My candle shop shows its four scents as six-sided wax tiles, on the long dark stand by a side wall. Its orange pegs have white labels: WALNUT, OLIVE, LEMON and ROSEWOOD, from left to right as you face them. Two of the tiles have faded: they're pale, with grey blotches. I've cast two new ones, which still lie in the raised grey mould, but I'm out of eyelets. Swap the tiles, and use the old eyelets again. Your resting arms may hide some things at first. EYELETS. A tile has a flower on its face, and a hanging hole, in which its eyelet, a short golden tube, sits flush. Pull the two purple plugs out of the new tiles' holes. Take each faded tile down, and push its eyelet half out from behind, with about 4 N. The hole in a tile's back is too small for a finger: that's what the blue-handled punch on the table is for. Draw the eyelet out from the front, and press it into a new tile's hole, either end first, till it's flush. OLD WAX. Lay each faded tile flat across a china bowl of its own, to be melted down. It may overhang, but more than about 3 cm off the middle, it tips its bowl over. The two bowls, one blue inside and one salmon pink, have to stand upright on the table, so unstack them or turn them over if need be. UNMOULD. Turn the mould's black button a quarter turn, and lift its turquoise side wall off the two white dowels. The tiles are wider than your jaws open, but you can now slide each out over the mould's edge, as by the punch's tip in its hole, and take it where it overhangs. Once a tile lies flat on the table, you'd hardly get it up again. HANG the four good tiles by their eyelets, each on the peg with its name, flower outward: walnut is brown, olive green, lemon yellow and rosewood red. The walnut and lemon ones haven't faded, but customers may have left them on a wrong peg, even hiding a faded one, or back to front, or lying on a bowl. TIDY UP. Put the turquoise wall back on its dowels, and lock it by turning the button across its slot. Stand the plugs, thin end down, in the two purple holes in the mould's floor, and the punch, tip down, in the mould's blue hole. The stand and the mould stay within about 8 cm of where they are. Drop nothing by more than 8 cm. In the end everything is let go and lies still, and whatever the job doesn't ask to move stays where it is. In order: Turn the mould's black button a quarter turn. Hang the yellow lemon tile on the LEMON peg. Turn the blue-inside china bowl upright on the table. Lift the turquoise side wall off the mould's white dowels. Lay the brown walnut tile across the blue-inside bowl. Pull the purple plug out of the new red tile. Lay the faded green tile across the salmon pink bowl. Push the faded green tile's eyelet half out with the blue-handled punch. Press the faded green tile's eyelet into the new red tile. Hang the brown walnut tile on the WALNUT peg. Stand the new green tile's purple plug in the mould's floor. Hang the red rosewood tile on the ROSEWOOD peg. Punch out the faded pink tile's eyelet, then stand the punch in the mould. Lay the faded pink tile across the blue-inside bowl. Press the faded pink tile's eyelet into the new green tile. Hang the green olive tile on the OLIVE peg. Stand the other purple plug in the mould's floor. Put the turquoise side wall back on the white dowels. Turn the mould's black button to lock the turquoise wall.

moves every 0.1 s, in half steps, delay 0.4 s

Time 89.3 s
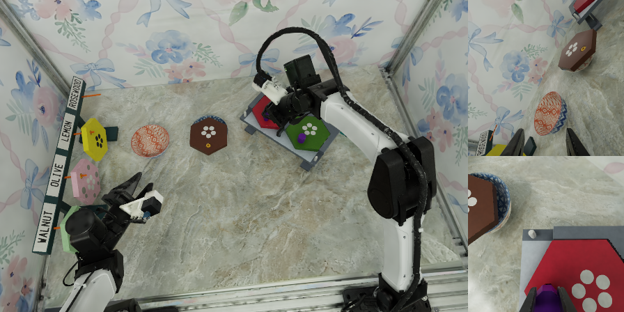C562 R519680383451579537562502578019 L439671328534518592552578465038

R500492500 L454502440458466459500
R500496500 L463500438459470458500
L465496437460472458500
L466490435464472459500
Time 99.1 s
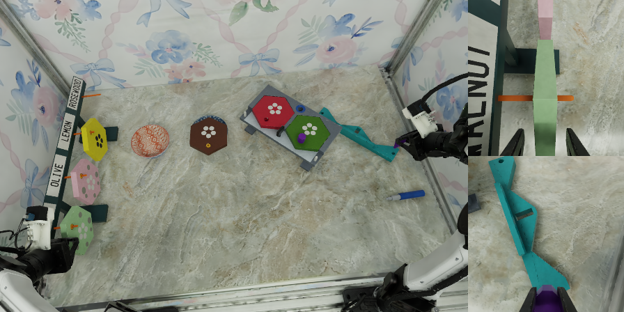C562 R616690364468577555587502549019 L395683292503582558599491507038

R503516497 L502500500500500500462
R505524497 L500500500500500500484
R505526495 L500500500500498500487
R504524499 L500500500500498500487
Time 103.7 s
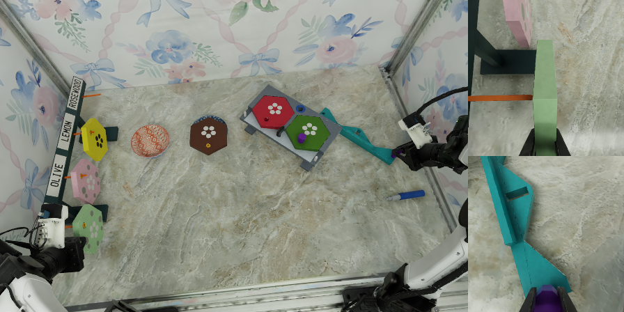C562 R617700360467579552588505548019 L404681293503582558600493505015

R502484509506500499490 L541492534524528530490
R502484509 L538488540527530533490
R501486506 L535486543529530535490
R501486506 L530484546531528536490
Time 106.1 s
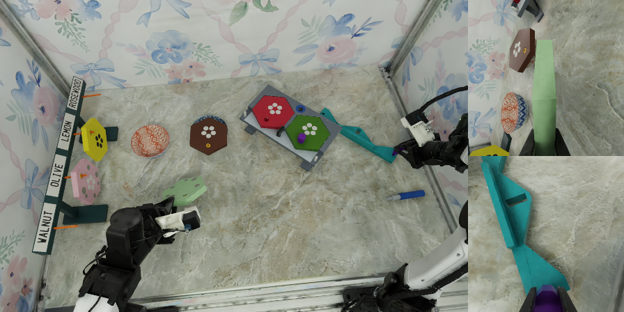C562 R618698362468577555588502548019 L459679317531552580527576440015

L550418549550530516490
L535418543545522508490
L530424538540518505490
L529430533536516502490
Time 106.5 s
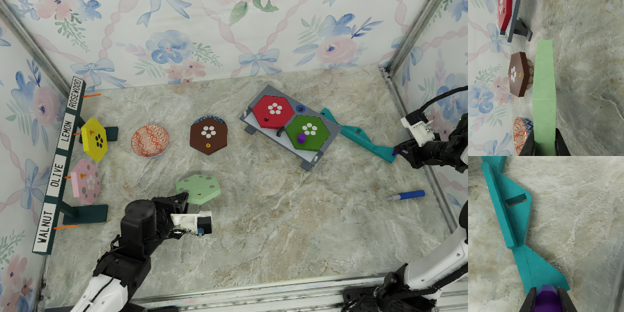C562 R618698362468577555588502548019 L467682321539551577502583444015

L529434533534514502490
L530436532533514501490
L530436532533514501490
L528436531533514501490
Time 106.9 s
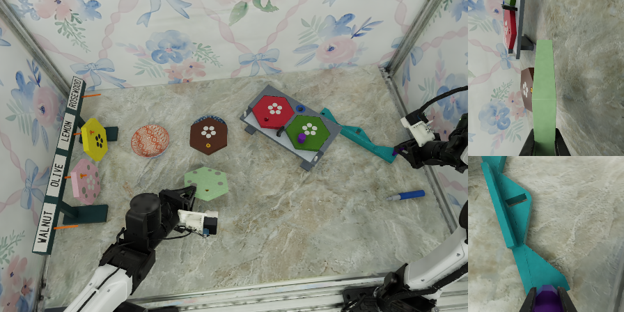C562 R618698362468577555588502548019 L471679324544547576489587452015

L526436529531512501490
L521438525529508499490
L515440524526506496490
L513444524524504493490
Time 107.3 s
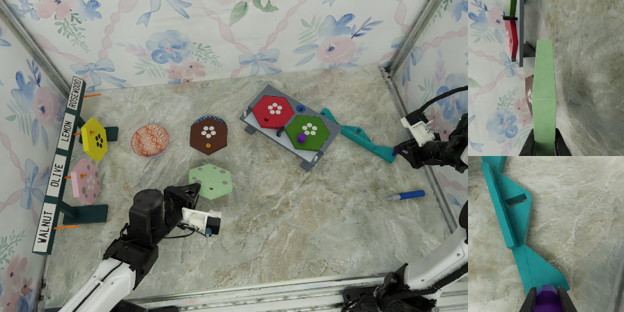C562 R618698362468577555588502548019 L474678325547546575482588457015

L511446523522502493490
L511446523522502493490
L508448520522500493490
L507456516518500494490
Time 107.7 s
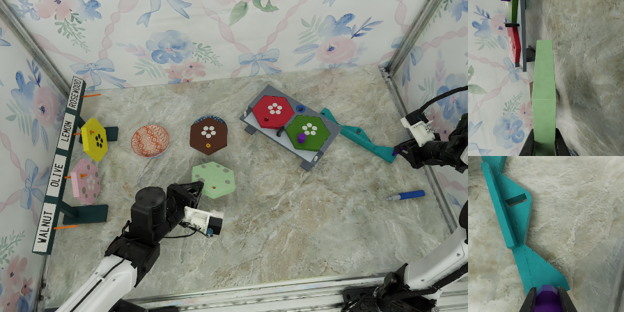C562 R618698362468577555588502548019 L475677326549545574478589460015

L504472509512500494490
L503482505507500497490
L501490502
hold
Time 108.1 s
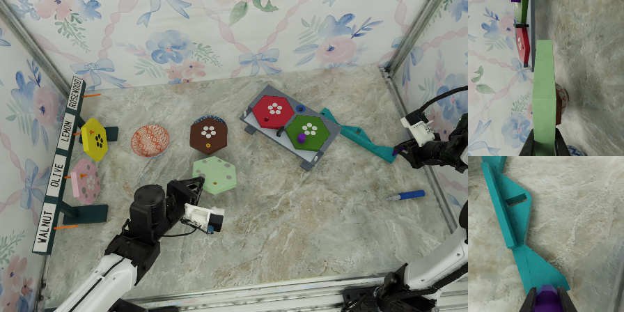C562 R618698362468577555588502548019 L476674328550540576479591465015

hold
hold
hold
R500506498
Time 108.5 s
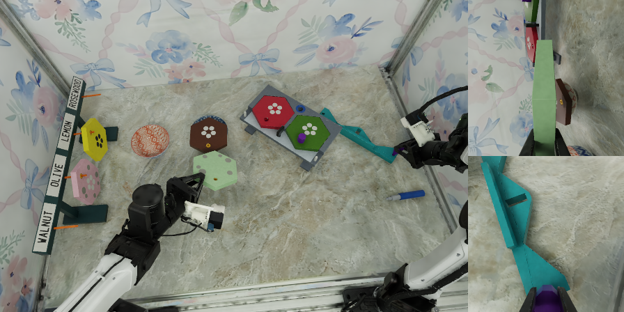C562 R618698362468577555588502548019 L477671329551536578481593469015

R499512498
R499512498
R499518496
R499524494
R499524494
R498526491
R498524489
R498522489
R498520489
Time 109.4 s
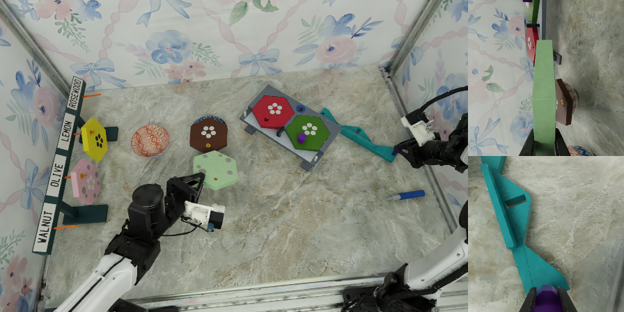C562 R618698362468576556588501548019 L477671329551536578481593469015

R498520489
R498518489
R500512492
R501506496
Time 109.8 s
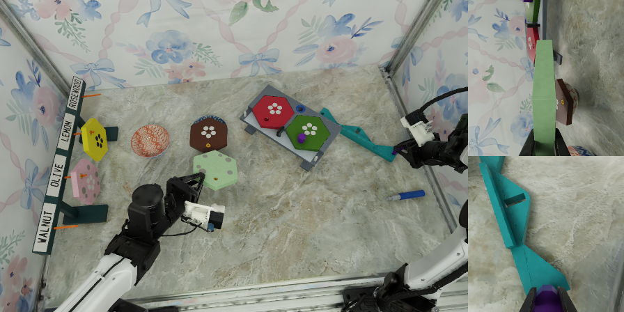C562 R618698363468576556588501548019 L477670329551536578481593469015

R501504496
R501506496
R501504496
R501504496
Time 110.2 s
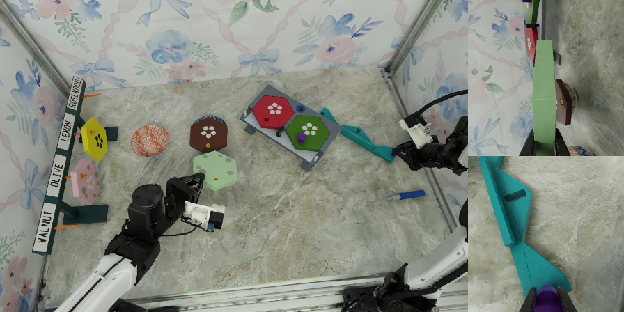C562 R618700362467576556588502548019 L477671329551537578481593469015

R501504496
R501504496
R501504496
R501504496
R501504496
R501504496
R501504496
R501504496
R501504496
R501504496
R501504496
R501504496498500500518
R501504496498500500518
R501504496498500500515
R501492506
R501484515507498497500
R501484515507498497500
R504464507507498497500
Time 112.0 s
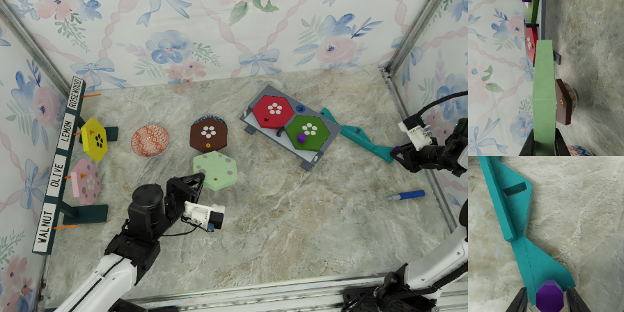C562 R618702360468578554588504547036 L477671329551537578481593469015

R510444500507498497500
R512428491506502499500
R514410485506506499500
R507414479501520502517
R498428475495532505517
R495450470488544507509
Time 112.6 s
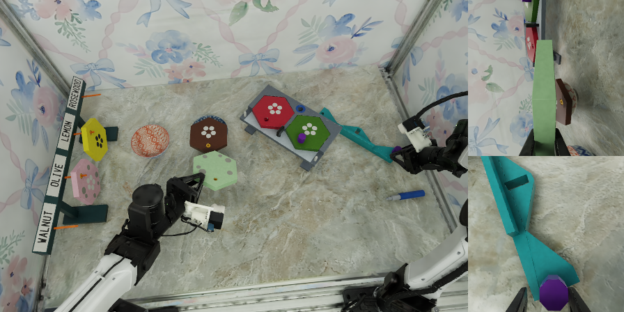C562 R618702359468579552588505547036 L477671329551537578481593469015

R493470461483550510500
R493484459481554512500
R496486464481554512500
R501484469481556512500
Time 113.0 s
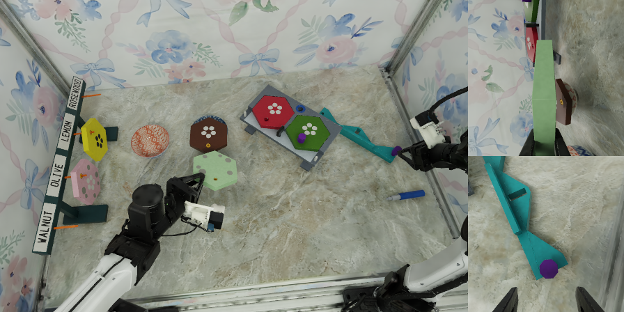C562 R620691356473579555592504539052 L477671329551537578481593469015

R502484472481558510500
R502488472481558510500
R501490469479558512500
R505490468479558510500
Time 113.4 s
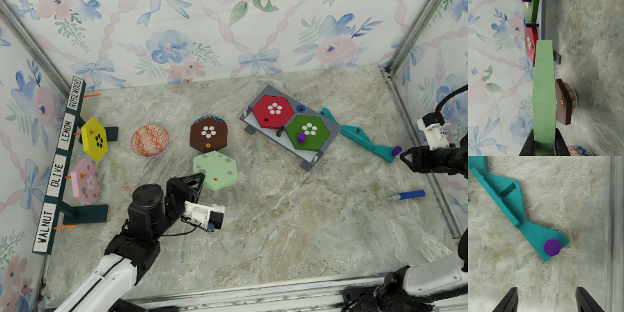C562 R620689350482583552598512516052 L477671329551537578481593469015

R507488469481558510500
R508484473482558508500
R510480476484558509500
R509476479484558507500
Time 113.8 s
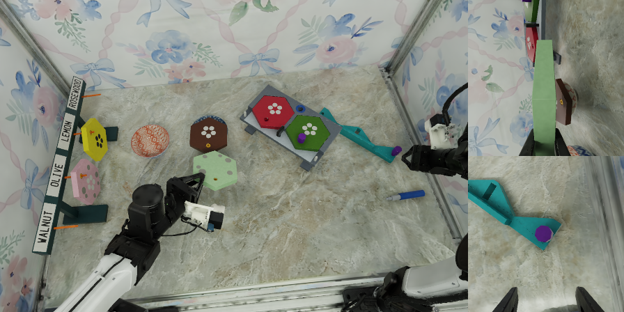C562 R620689346490588546598517489052 L477671329551537578481593469015

R512472482487558505500
R510474482487556505500
R511476480484556507500
R511478478484558507500
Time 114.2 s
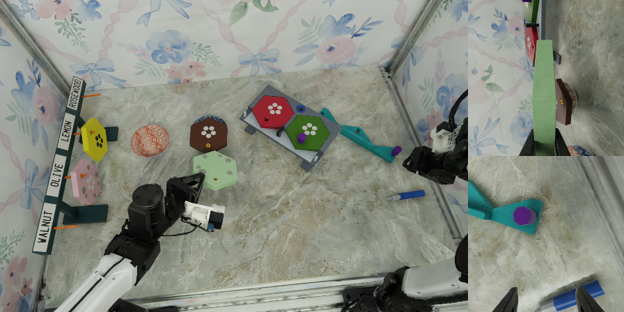C562 R621691341496593536591519462052 L477671329551537578481593469015

R509482478482558506500
R508490475480558508500
R506494473478556507500
R506494473478556507500
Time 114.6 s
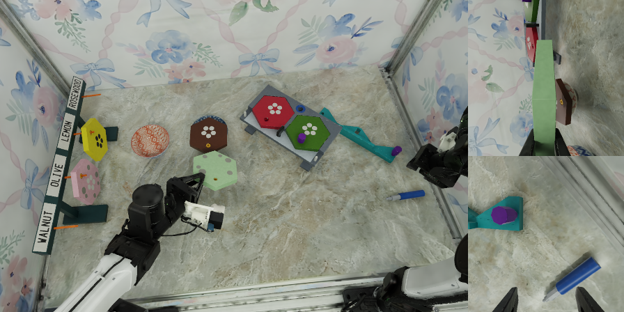C562 R622689338500596528577518439052 L477671329551537578481593469015

R506492473478556507500
R506492473478556507500
R509492471478556507500
R507502469478558507500
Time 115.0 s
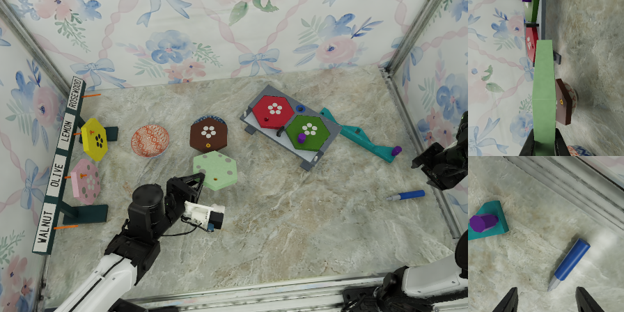C562 R623688335502598518558514420052 L477671329551537578481593469015

R507512469478556507500
R508520473483544504500
R508520481488528499500
R507516489493516496500
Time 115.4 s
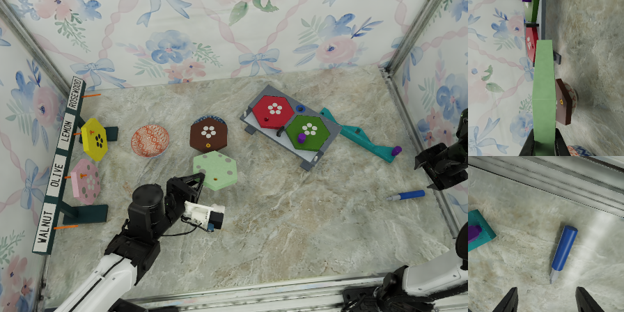C562 R623688332500600508536508407052 L477671329551537578481593469015

R506518491495510497500
R506524491495508497500
R504526491495506497500
R506526493495506497500
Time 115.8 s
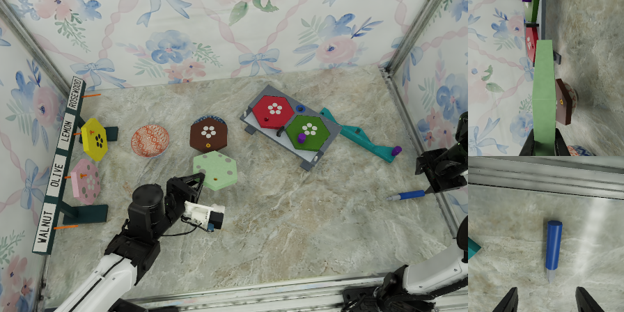C562 R623691329497600501519502402052 L477671329551537578481593469015

R506520493497506495500
R506512493497506495500
R506508493497506495500
R506504493497504495500
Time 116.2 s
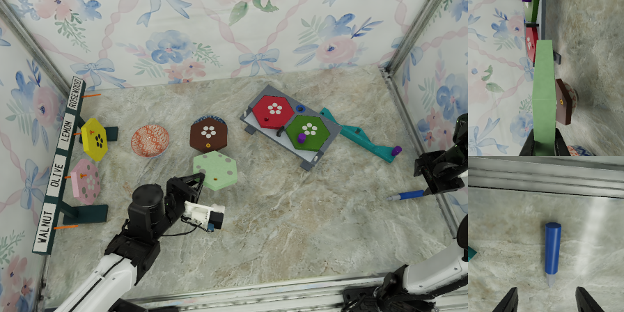C562 R623693329497600501517501401052 L477671329551537578481593469015

R506504493497504495500
R504504491495504497500
R504502493
R503500495
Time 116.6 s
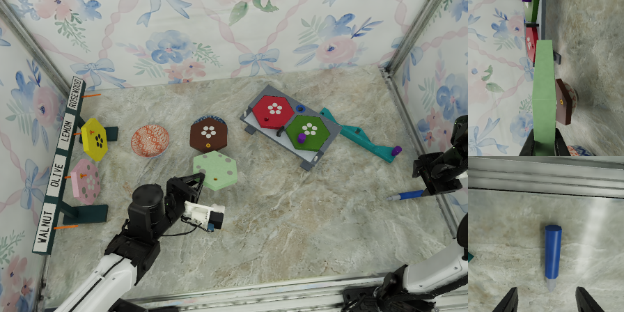C562 R623695329497600501516501401052 L477671329551537578481593469015

R501500496
R499500496
hold
hold
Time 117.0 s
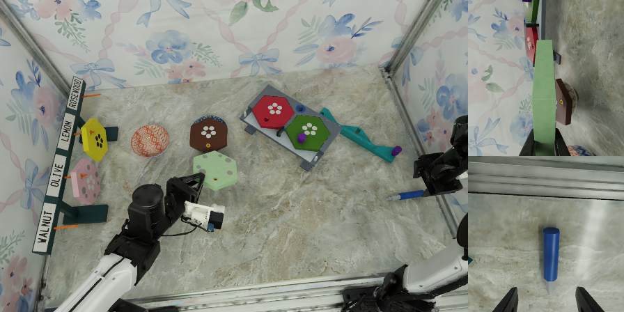C562 R624695329499600500515500401052 L477671329551537578481593469015

hold
hold
hold
hold
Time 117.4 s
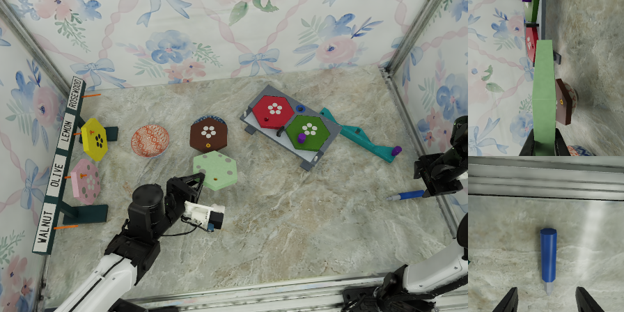C562 R624695328499600499514499401052 L477671329551537578481593469015

hold
R505514503502498499500
R509528504502496499500
R512542503502494499500
R512548501502494500500
R512536501502494499500
R511528507504494499500
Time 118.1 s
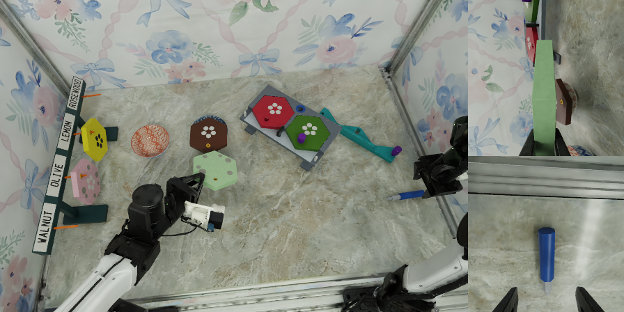C562 R624696328499600498514499401052 L477671329551537578481593469015

R507524506504494499500
R505526503504496499500
R502522500
R502520500
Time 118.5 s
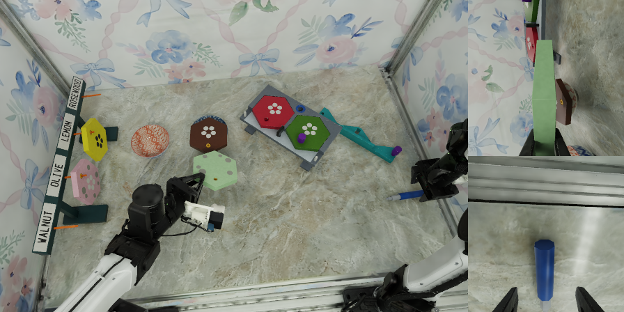C562 R625702327498600497515498401052 L477671329551537578481593469015

R503520503
R502524500
R502524500
R502518500
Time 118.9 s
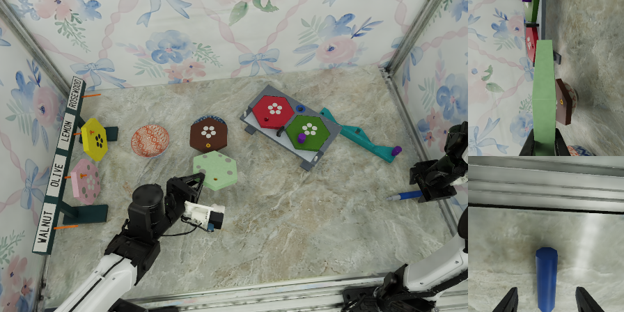C562 R626704328499600498516499401052 L477671329551537578481593469015

R502512500
R502508500
R500508498
R500508498
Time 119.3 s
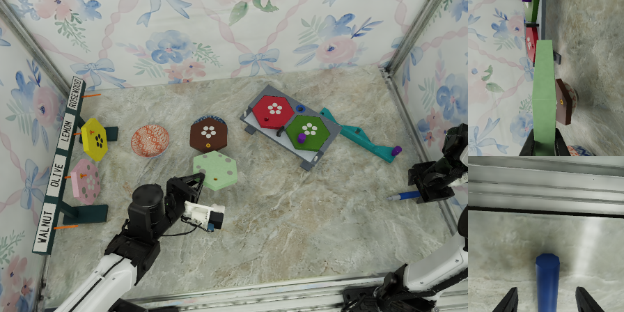C562 R626707328499600499516499401052 L477671329551537578481593469015

R500508498
R499506498
hold
hold
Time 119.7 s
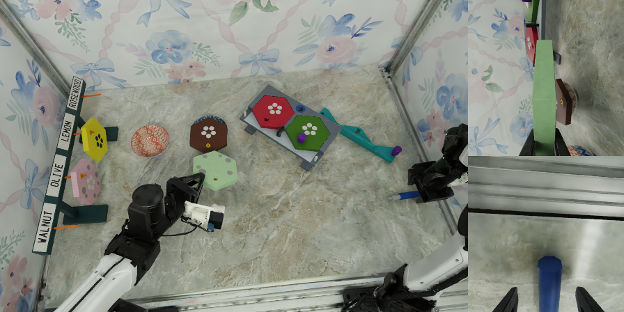C562 R626707328499600499516499401052 L477671329551537578481593469015

hold
hold
hold
hold
